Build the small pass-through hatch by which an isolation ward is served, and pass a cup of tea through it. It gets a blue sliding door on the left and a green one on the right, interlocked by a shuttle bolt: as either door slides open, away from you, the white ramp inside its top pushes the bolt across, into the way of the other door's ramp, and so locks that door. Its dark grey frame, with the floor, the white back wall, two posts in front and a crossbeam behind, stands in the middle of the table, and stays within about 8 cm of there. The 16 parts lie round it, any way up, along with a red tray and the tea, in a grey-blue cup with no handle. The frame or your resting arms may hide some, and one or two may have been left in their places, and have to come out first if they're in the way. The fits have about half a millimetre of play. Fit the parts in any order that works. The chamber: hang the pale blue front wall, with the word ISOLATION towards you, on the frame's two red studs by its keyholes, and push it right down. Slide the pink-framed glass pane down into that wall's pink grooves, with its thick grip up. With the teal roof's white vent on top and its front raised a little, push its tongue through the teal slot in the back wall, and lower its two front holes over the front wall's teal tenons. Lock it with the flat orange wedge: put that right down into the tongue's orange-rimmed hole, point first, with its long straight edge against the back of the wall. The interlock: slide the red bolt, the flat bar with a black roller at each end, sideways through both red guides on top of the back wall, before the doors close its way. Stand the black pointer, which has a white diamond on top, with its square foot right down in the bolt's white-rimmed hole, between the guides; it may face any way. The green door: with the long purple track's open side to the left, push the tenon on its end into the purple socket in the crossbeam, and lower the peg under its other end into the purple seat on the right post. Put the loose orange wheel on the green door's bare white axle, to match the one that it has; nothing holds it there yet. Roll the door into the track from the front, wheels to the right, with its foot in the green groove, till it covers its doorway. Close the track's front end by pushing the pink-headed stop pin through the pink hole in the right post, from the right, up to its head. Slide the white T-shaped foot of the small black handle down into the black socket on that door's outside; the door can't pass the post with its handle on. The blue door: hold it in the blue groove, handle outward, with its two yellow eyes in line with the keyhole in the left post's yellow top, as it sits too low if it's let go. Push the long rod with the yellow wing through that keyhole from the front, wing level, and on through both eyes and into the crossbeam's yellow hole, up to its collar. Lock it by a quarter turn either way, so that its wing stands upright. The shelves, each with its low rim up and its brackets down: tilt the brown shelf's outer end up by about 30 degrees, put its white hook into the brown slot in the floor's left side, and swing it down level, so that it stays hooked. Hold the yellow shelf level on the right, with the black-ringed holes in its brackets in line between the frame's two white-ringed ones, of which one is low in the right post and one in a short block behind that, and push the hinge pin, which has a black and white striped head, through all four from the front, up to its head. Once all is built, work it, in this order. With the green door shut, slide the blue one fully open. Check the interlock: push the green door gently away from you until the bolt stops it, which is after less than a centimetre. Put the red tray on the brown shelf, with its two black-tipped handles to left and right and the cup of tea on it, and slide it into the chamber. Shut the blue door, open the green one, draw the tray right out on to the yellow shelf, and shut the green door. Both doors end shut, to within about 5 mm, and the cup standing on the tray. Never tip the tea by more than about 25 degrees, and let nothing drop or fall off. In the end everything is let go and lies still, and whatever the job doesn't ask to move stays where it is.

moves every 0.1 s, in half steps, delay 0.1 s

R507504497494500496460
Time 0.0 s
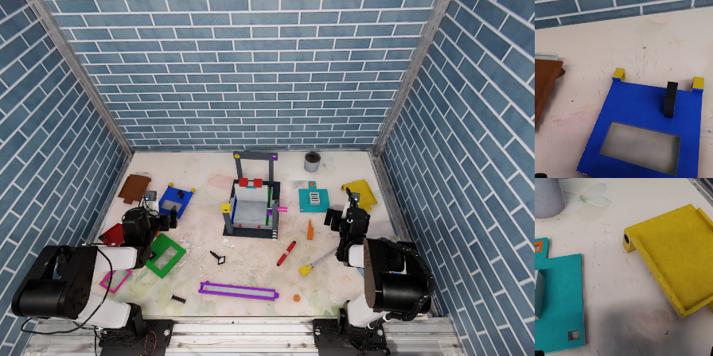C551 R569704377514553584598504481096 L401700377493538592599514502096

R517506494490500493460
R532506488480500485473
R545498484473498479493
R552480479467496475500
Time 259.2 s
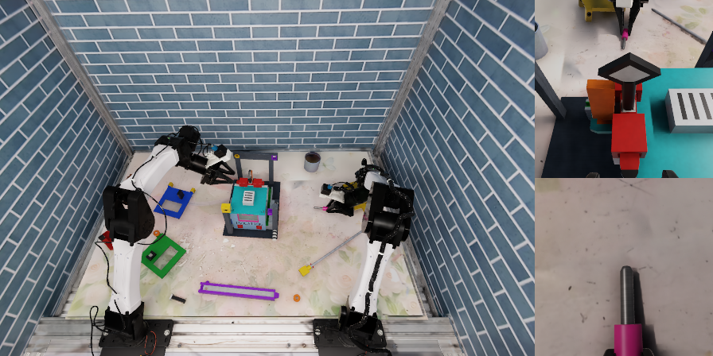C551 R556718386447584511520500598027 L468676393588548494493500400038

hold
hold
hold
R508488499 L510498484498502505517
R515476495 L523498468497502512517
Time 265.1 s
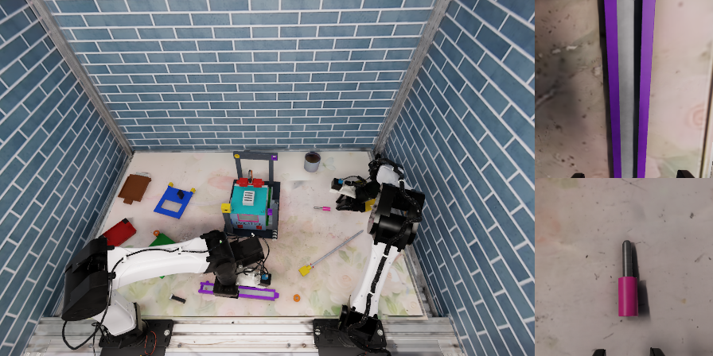C551 R564708384447584510520501598027 L472704310502600500490500401054

L507554506500498496500
L512554508
L515540509
L517536508
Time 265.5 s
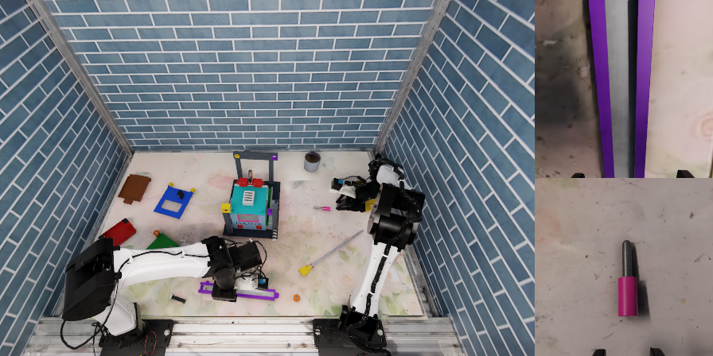C551 R564708384447584510520501598027 L471710310503600500490501401054

L514534507
L511538506
L509538505
L509532505
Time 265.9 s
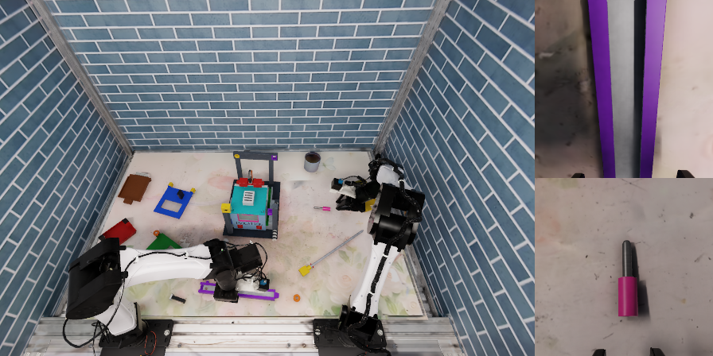C551 R564708384447584510520501598027 L472714310504600501490501401054

L508530503
L506530504
L506530504
L504526505
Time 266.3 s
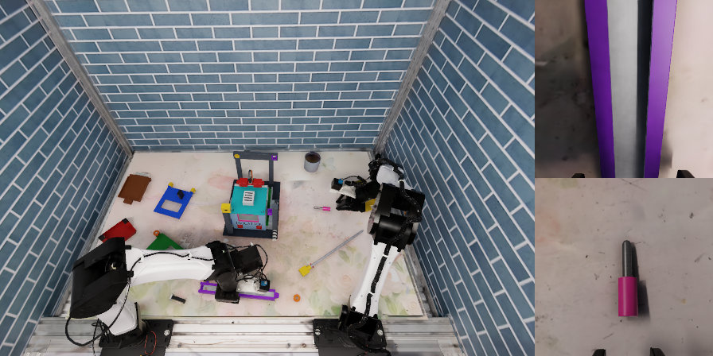C551 R564708384447584510520501598027 L472716311504600501490501401054

L505520502
L505516502
L503516503
L502516504
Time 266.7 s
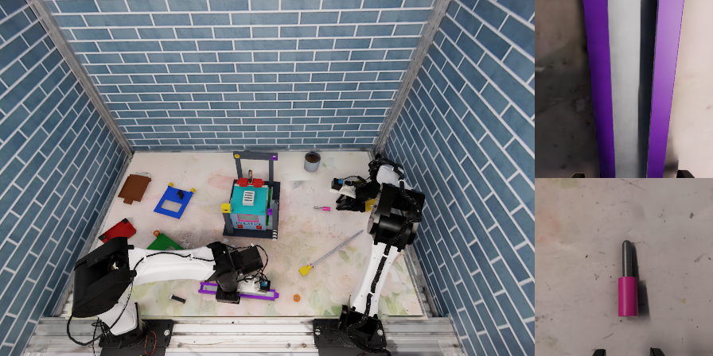C551 R564708384447584510520501598027 L472717311505600501490502401054

L501516502
L502512499
L502506499
hold
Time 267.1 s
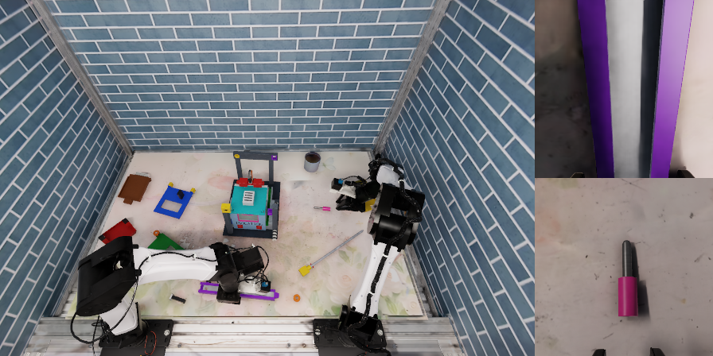C551 R564708384447584510520501598027 L473719311504600501490501401054

hold
hold
L502500499498500501460
L500500500500500500460
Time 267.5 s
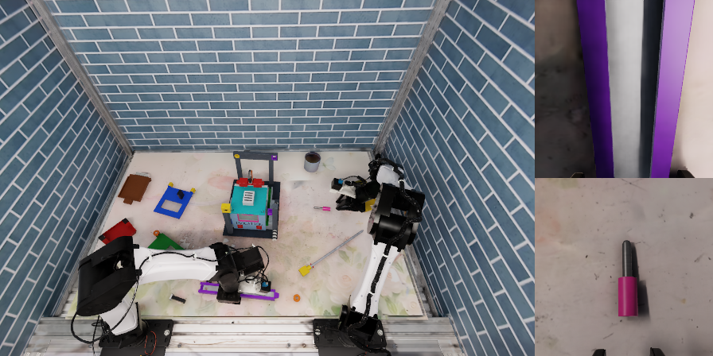C551 R564708384447584510520501598027 L473719311504600500490501401036

L500500500500500500464
L500500500500500500470
L500500500500500500470
L500500500500500500470
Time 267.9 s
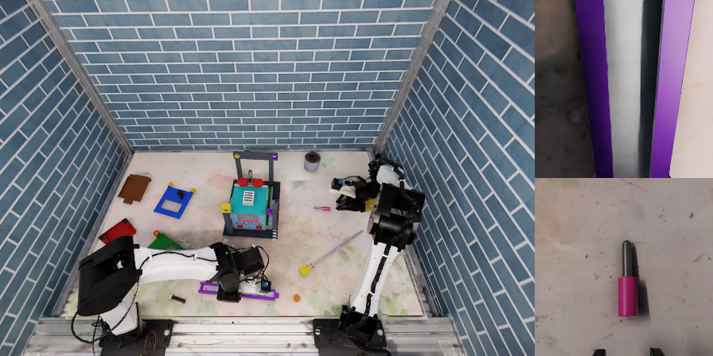C551 R564708384447584510520501598027 L473719311504600500490501401030

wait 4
R491490513501506502528 L500484500
R483480525502512505528 L500468500
R468452550504522509515 L503438501
R456424568507530515500 L506408504500498496490
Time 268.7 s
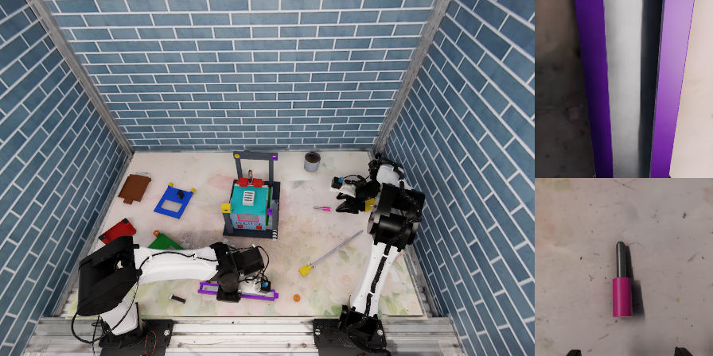C551 R563707387447584513525501597055 L472717310502600499490499401030

R444398580507534521500 L518386520506486484490
R439386578507538525500 L521378532508474474490
R439382569503538531500 L511380539508464470490
R438382561500536535500 L506384541508460470490
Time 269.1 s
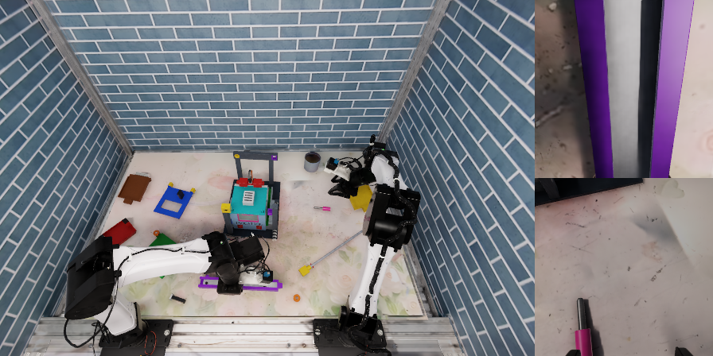C551 R554688400443577528541498591055 L475700315513599503502503400030

R434378554498534540500 L497388537508458468490
R432376548497530543500 L496390535507458466490
R428372539496526546500 L491394533505456463490
R428368535497522547500 L491396533502458462490
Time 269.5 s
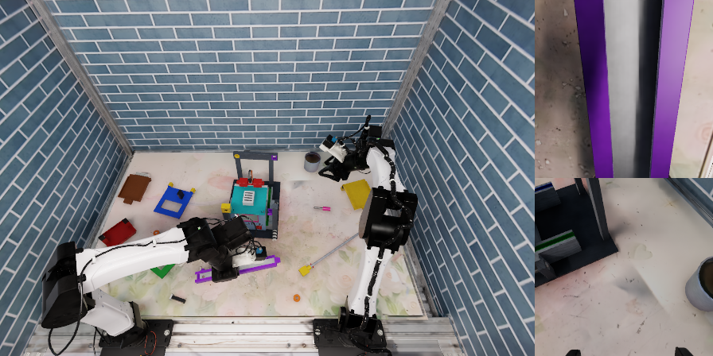C551 R546673406435568535552506585055 L473689320523597509521504402030

R432378524496518546500 L493406529501462464490
R438390519496514544500 L495414524502466466490
R445398514496510539500 L498424521503470468490
R448402511495506537500 L496426520503472468490
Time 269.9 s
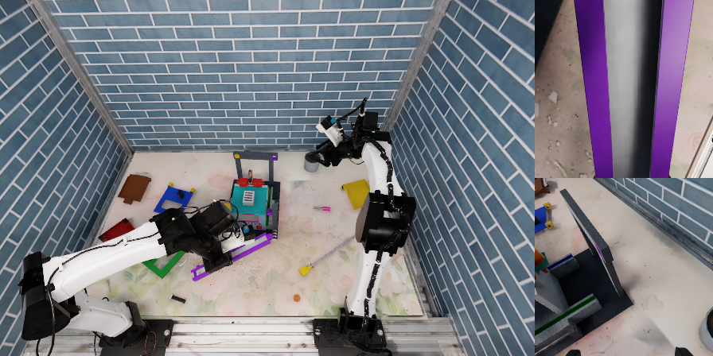C551 R537657409426555539557520580055 L470679323534593513539499408030

R445402505495502537500 L496426521502472466490
R445402501495500537500 L496426521502474466490
R445402494493496538500 L497426523503474463490
R445400490493494538500 L500424524505474463490
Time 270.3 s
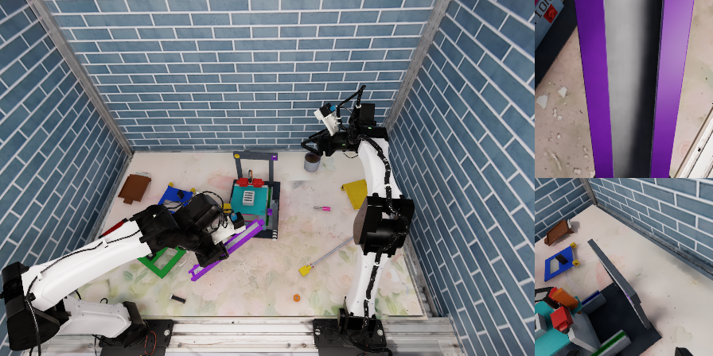C551 R528644409417542537552536577055 L467672326542589517553491415030

R449406488496494535500 L502426523505476463490
R445408481493490534500 L502426523507476462490
R443410475491486535500 L503426525506476460490
R451426478490486531500 L502430523507478462490
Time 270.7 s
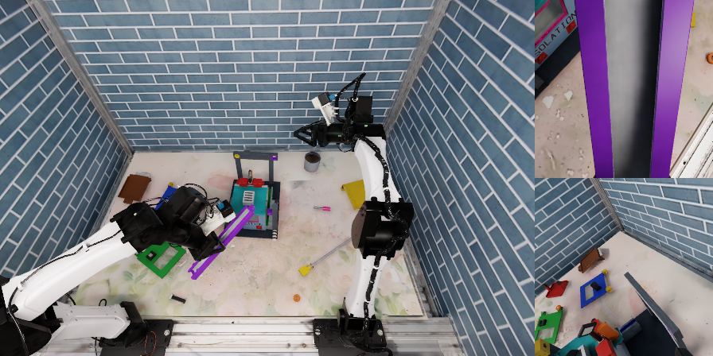C551 R521633406411531532544547577055 L465666328550584522561484422030

R447432476489484529500 L503432525506478460490
R443434471486482528500 L503432525503478459490
R447444471487482524500 L504440523505480463490
R438450471488482521500 L504436524506482460490
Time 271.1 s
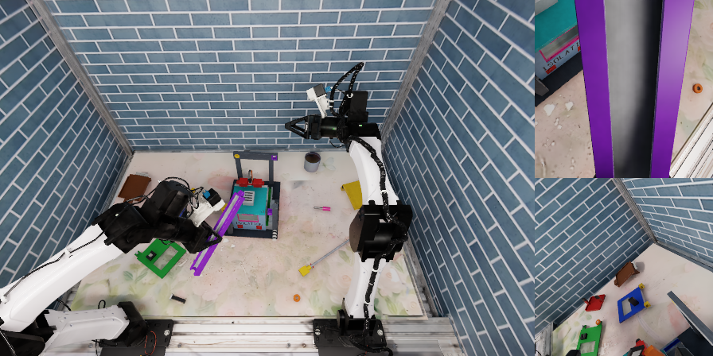C551 R513623402405520522530558575055 L464660332559576527567473431030

R432458471486480517500 L504432524505482458490
R435466477489484514500 L503432527506484460490
R441474485493488510500 L505424531508482455490
R450478496497494508500 L506418532508482450490
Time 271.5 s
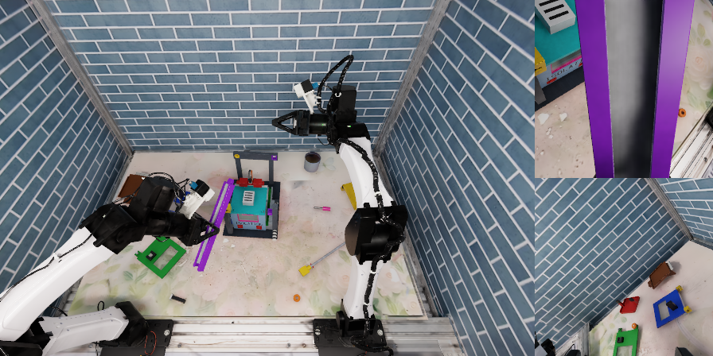C551 R502618397402514511518567572055 L462655335567567532569460440030

R469486503 L504408538510482445490
R484492507 L506398543511482442490
R494498511 L510392546512486440490
R497500512504504500500 L511388550513490437490
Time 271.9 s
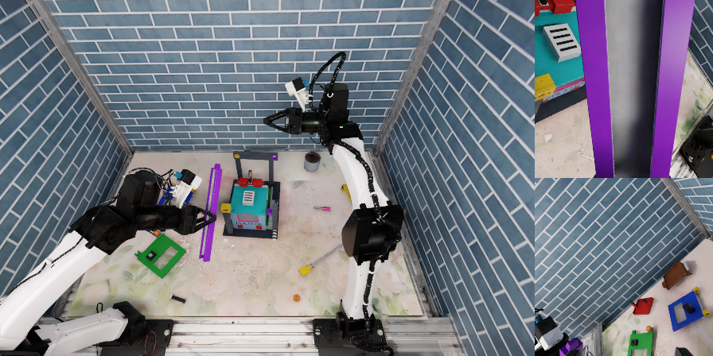C551 R499616396401513509515568571055 L461648341575554539566445449030

R497502512506502499500 L513384553517494435490
R497502512506504499500 L515378557519498436490
R499502512506504499500 L519378562523506439490
R499502512504504500500 L522380567524512441490
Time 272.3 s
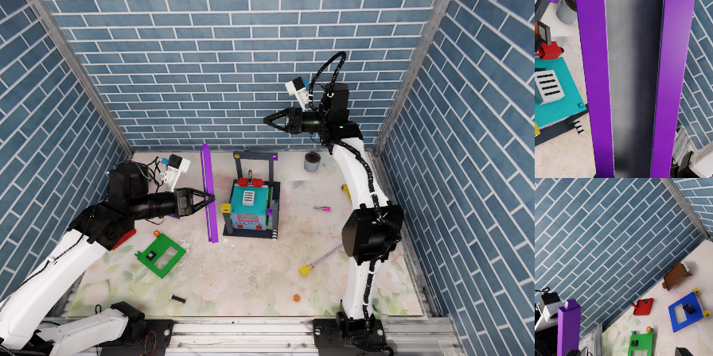C551 R499616397401513510516568572055 L462638350584532544552429453030

R500504509 L519398553524512452490
R499508507 L525402550527516457490
R498510505 L529400550532520459490
R499512503 L527404554533520461490
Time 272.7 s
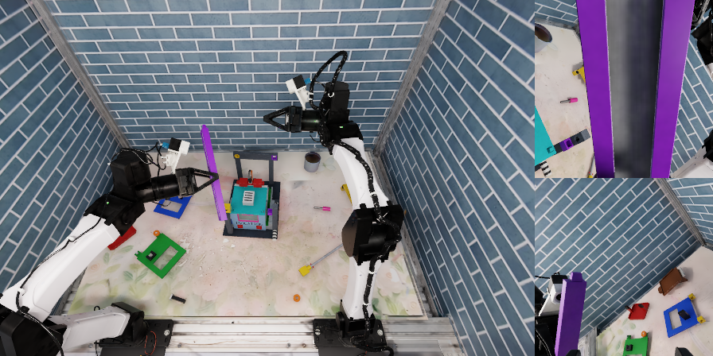C551 R499615397401512511516565574055 L465633361590515540535420451030

R498510501 L533408559534520465490
R498508501 L540404554539522465490
L546402554543524465490
L551420549544524467490
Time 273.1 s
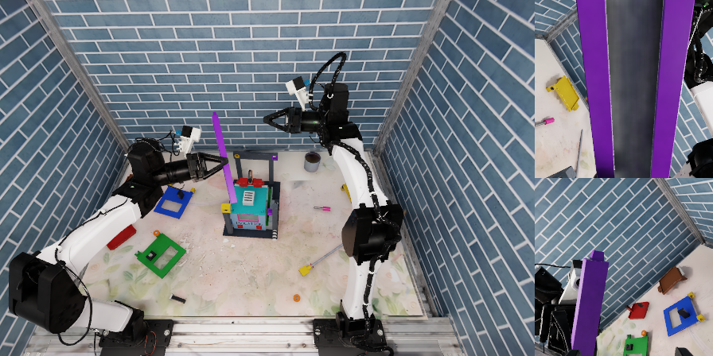C551 R499616398401512511517567573055 L472632374595502532520418447030

L557434542543524469490
L555442534542522472490
L541438512538518476490
L535440500536516477490
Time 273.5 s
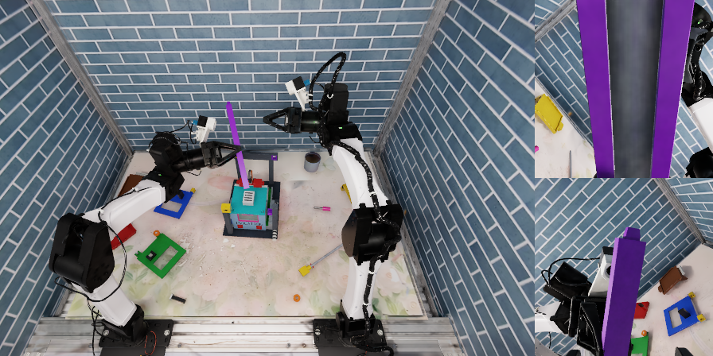C551 R499616398401512511517567573055 L480635386597491523506420441030

L529440496537514479490
L530446499535512480490
L529460500529510482490
L523464496526508484490
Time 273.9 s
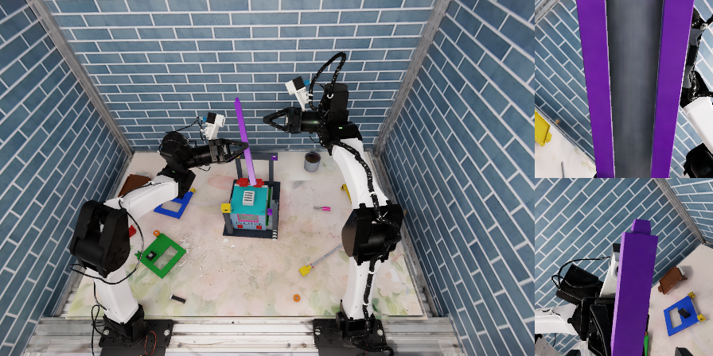C551 R499616398401512511517567573055 L485635388598484515497424435030

L517460494527506486490
L515454493527504486490
L512452492525504487490
L508456494525506487490
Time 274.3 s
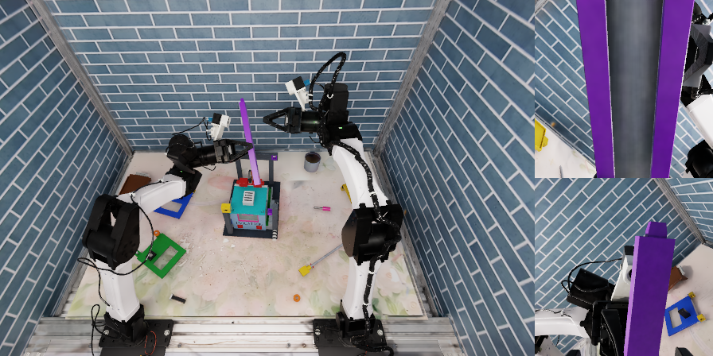C551 R499616398401512511517567573055 L487636389597481512493426433030

L501462497524506485490
L497466499522506486490
L496464495521504488490
L498458490519502489490
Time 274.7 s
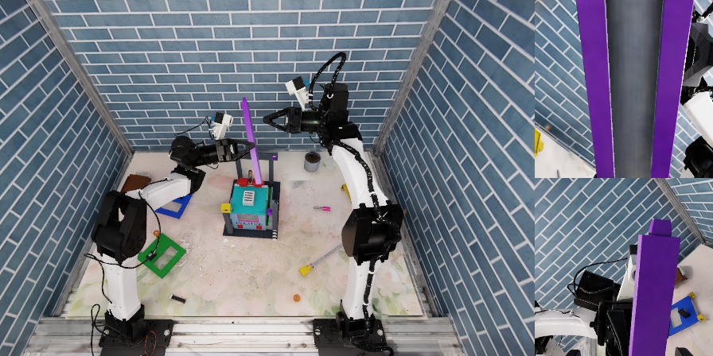C551 R499616398401512511517567573055 L489637390597478507488428432030

L497454488519500489490
L496454491519498489490
L497458493518498492490
L497460493516498493490
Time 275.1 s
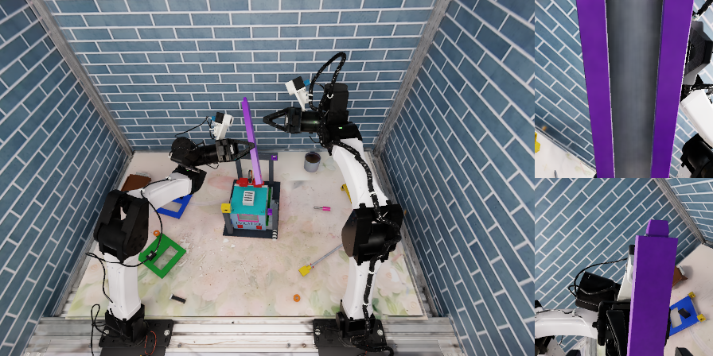C551 R499616398401512511517567573055 L488634390597476505486430430030

L498468495515498493490
L498480496509498496490
L499488498505498496490
L500494500
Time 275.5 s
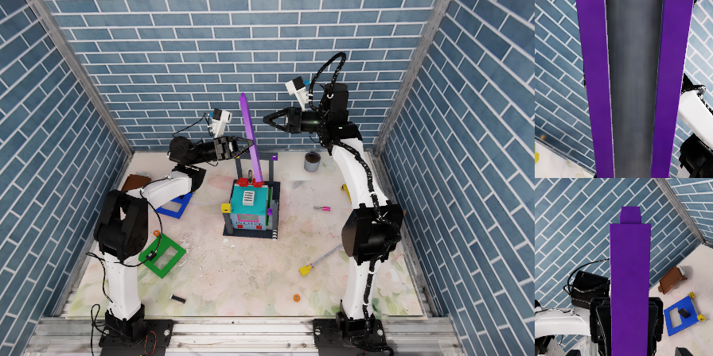C551 R499616398401512511517567573055 L488632389596474504485434426030

L499494503
L499498503
L500498504
hold
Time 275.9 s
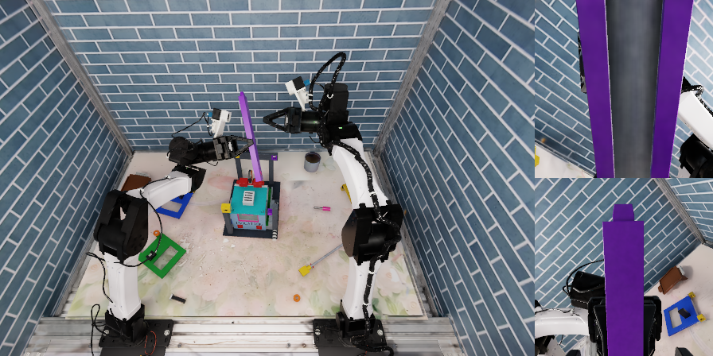C551 R499616398401512511517567573055 L488631389596473504485435426030

hold
hold
hold
hold
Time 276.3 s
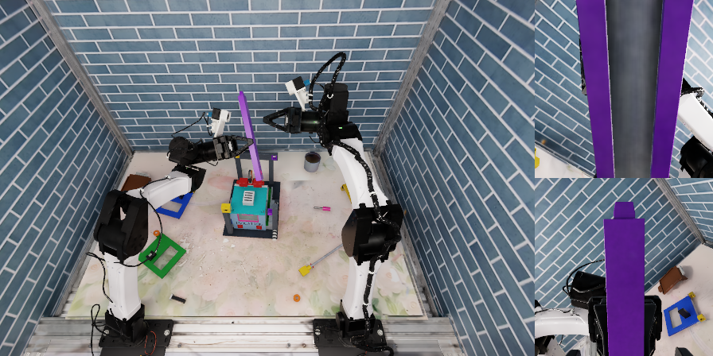C551 R499616397401512511516567573055 L488631389596473505485434426030

R487500501
R473502503
R457504506502502499500
R450502511
R456498513504506498500
R473492514504508500500
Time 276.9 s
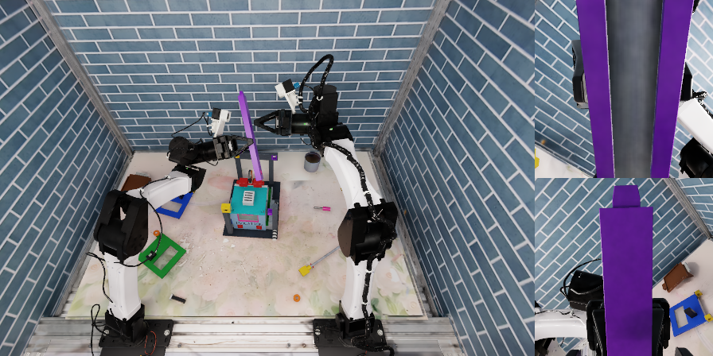C551 R491619397401514508515568571055 L488631389596473505485435426030

R482484515507508501500
R484478514509508500500
R484480514509506500500
R481480511507504501500
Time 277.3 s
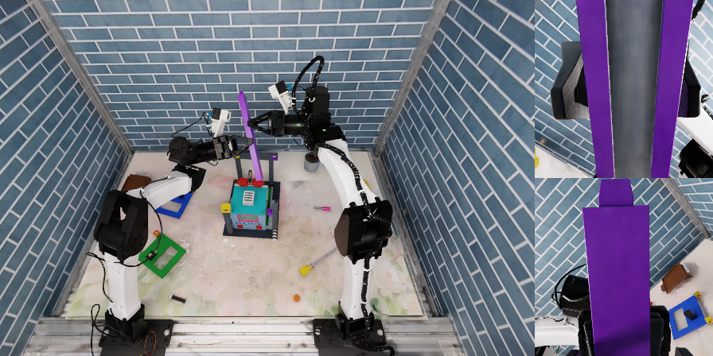C551 R487619398402514510517568571055 L488631389596473505485434426030

R487484510505504502500
R489484509505504502500
R487482510507506501500
R486480508508504503500
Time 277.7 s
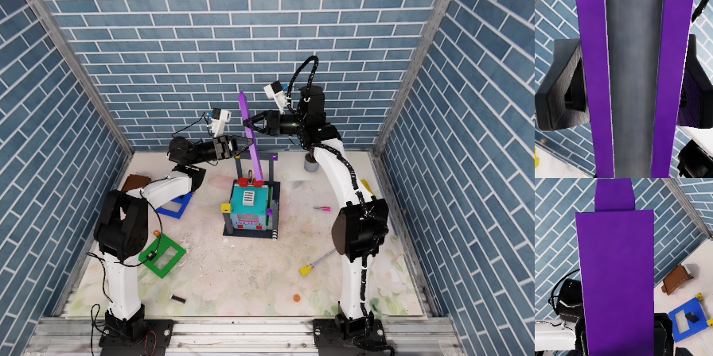C551 R485620399402515510517569571055 L488631389596473505485434426030

R491478509510504502500
R497478508508504503500
R501478508508504503500
R502478505508504503500
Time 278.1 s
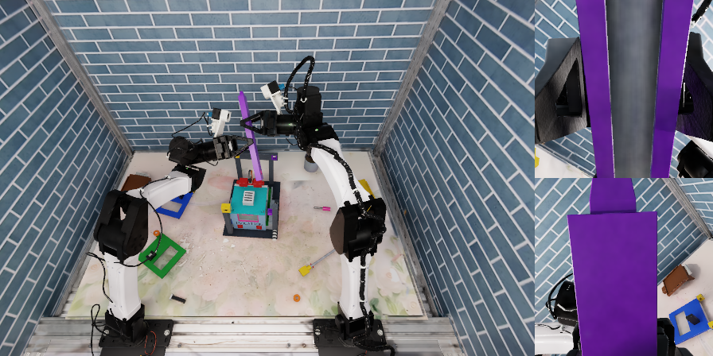C551 R483620399402514510517569571055 L488631389596473505485434426030

R502478505510504502500
R502480505509504500500
R502480505507504501500
R502486504507502501500
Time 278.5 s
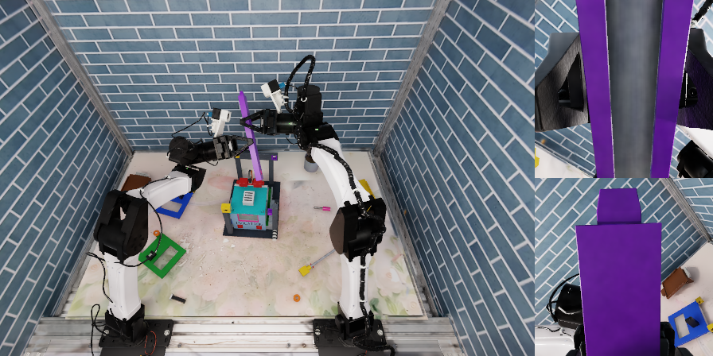C551 R483618399402513511517567572055 L488631389596473505485434426030

R501496502
hold
hold
R501502502500500500460
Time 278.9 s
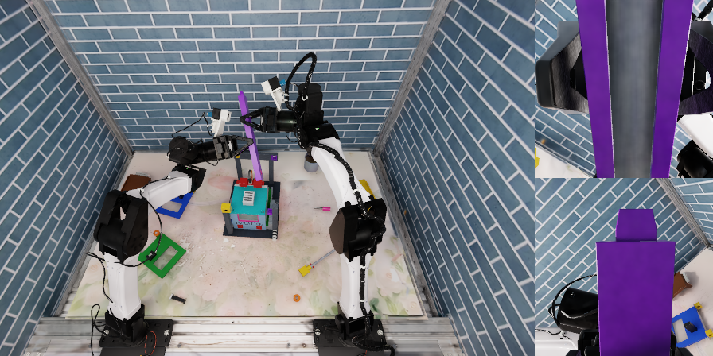C551 R483617399402513512518566573055 L488631389596473505485434426030

R500502500500500500460
R500502500500500500463
R501500497500500500470
R502500499500500500470
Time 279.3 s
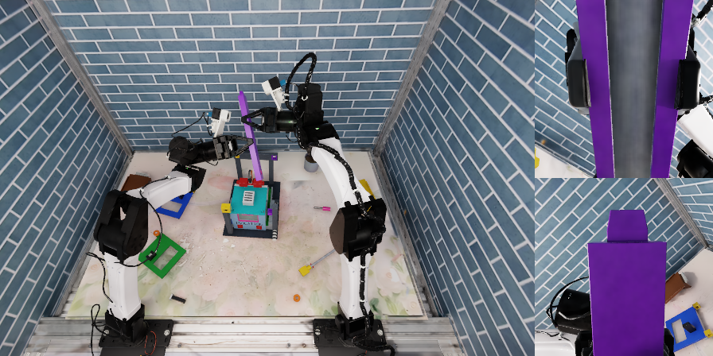C551 R483618400402513513518566573030 L488631389596473505485435426030

R500502500500500500470
R499502498
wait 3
L500502500500500500514
L500500500500500500514
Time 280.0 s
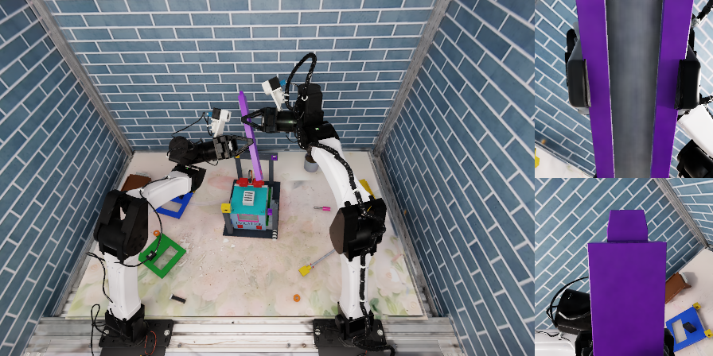C551 R483618400402513512518567572030 L488631389596473505485434426036

L500500500500500500513
R501494497
R501492497
R501492497
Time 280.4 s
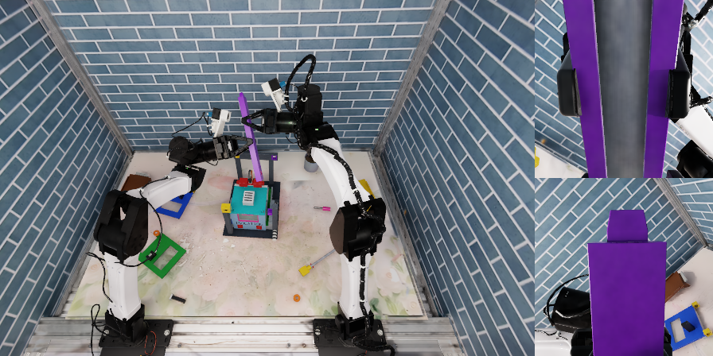C551 R483619400402513512518566573030 L488631389596473505485434426043

R501492497 L484504498
R501492497 L469508499
R501492497 L444518497
R501492497 L419528495
R501492497 L430524492
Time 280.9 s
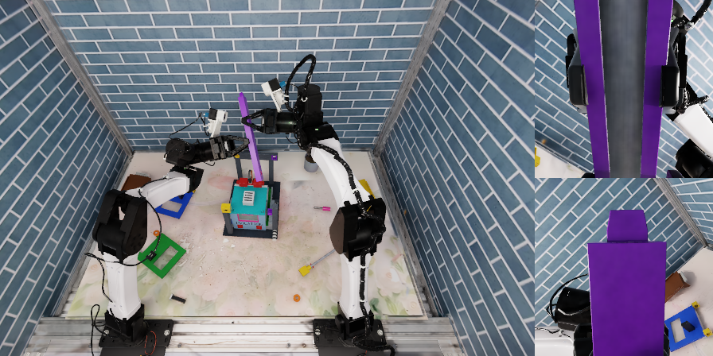C551 R483619400402514512518566572030 L482633391596472506486433427043

R501492497 L438524504503496507500
R501492497 L447530513504490514500
R501492497 L455534516503490516500
R501494497 L476546529504484524500
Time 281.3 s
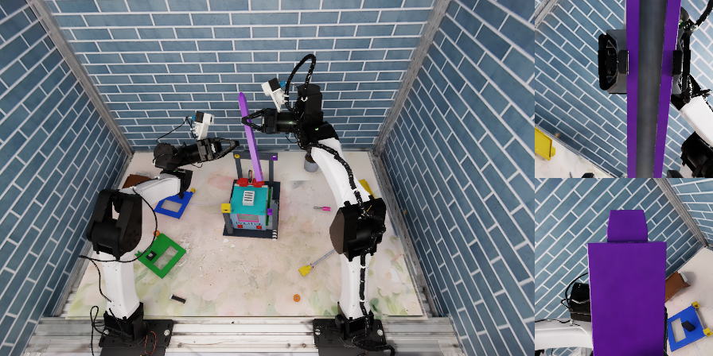C551 R483619400402514512518566572030 L473638394596476511492432427043

R501496497 L500548535508480532500
R501496497 L512536521506486528500
R505508506495502502490 L512548517507486534500
R510518513488504503490 L514556511509488540500
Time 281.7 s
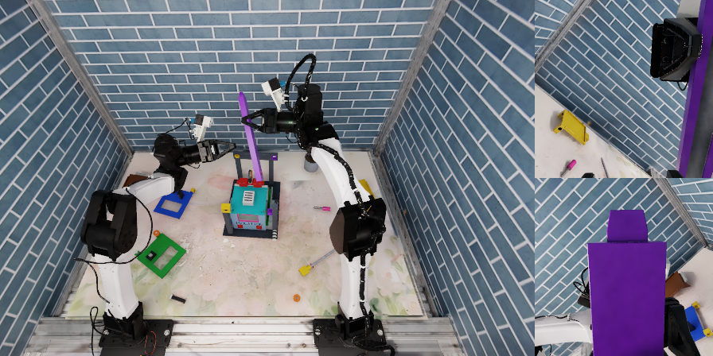C551 R483618400402513512518567572030 L472646400597489520507432427043

R514544520476506506490 L508568494512492547500
R517568528467510509490 L501576478512498551500
R522582530458512510490 L486578458511504552500
R528576527458514514490 L475576445510510551500
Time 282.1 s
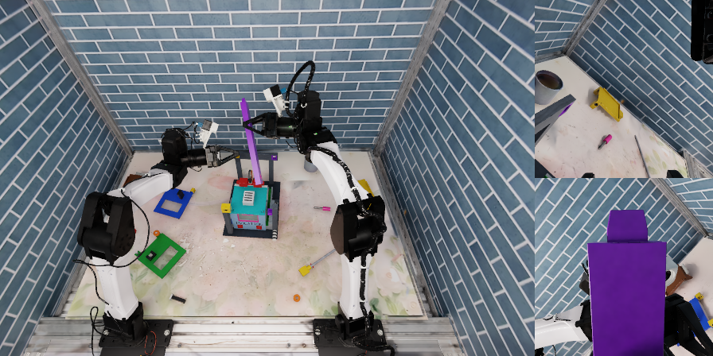C551 R485629403402513513519578559030 L472658401596511524526437426043

R529562515461514515490 L475558441508514542500
R530552508463514519490 L476538443508514532500
R530540498465514520490 L485512456508512518500
R530536493465514520490 L491494467509510509500
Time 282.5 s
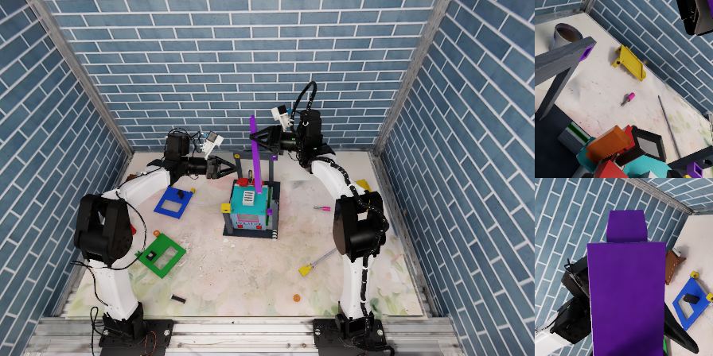C551 R489644406402511518517592536030 L470668395594529519533443425043

R531534486463514521490 L495480478508506503500
R531534482464514523490 L497474484509504500500
R534542478462514524490 L498470486508504499500
R535546475462512524490 L499468487510504498500
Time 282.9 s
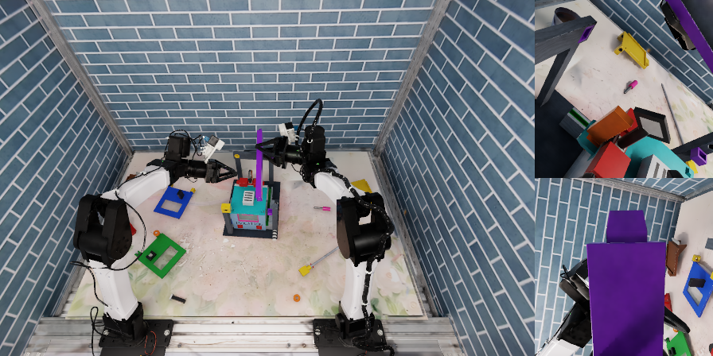C551 R493655402403507522509599509030 L469669393593532518533444424043

R534552478468512521490 L499470487508504499500
R533554481475510518490 L500480491505504498500
R527540486485508516490 L500494496
R520532491494504511490
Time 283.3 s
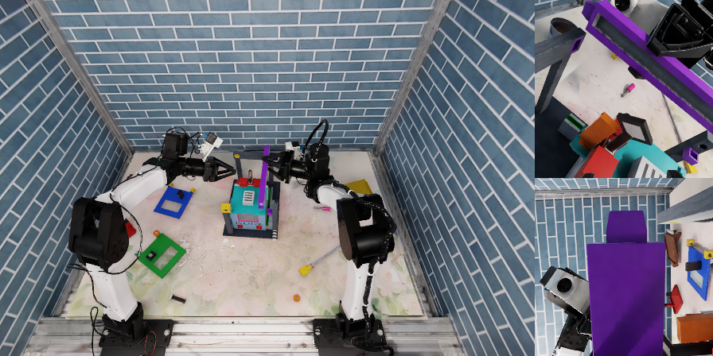C551 R497664399403504526502600493030 L469665392593531518533447421043

R517536494499502507490 L502504499
R514546498
R513560499 L500504500
R512568501 L501504502
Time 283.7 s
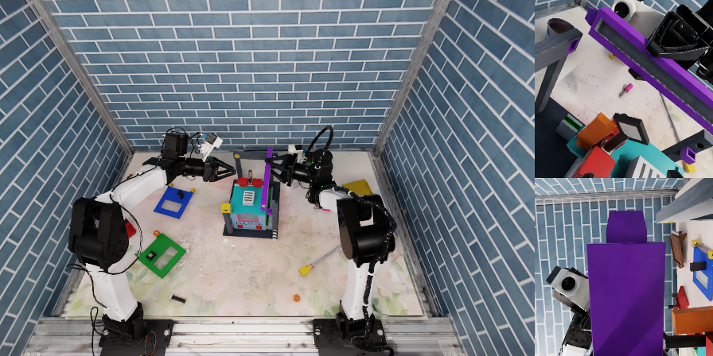C551 R499665399404500527499600495030 L469665392594530517531447421043

R511566500 L501506502
R510560498 L499506503
R507550497 L499506503
R506548495 L499506503
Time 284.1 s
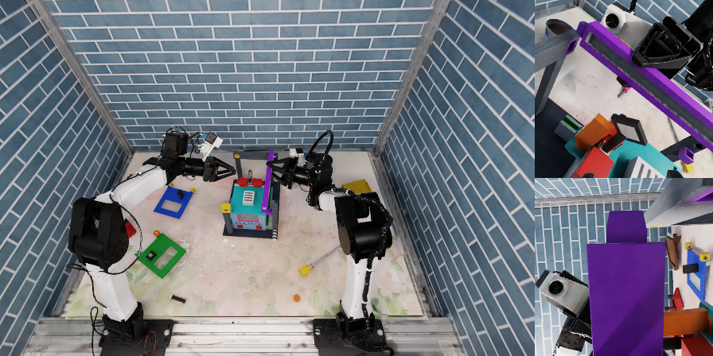C551 R500669400404500528499600495030 L469665392594530517531447421043

R506550495 L499506503
R508556494 L499506503
R509558496493500499490 L499508503
R507554497493500499490 L499508503
